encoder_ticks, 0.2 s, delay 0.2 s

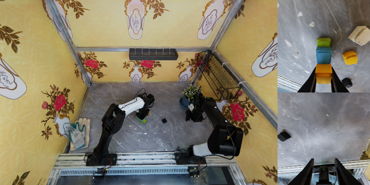R joints -9 83 63 -72 -1 0, 230 -340 117, -1 0 -100, -15 -99 0, 53. L joints -45 123 97 -65 1 -95, 291 16 55, 0 -1 -100, 77 -64 0, 31. Camera -133 58 885, 64 -1 -77, -2 -100 0
1947,2990,2770,1230,2040,2045,53,1538,3442,3157,1312,2056,971,31

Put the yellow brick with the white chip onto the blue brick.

1947,2990,2770,1230,2040,2045,54,1537,3461,3152,1317,2059,970,0
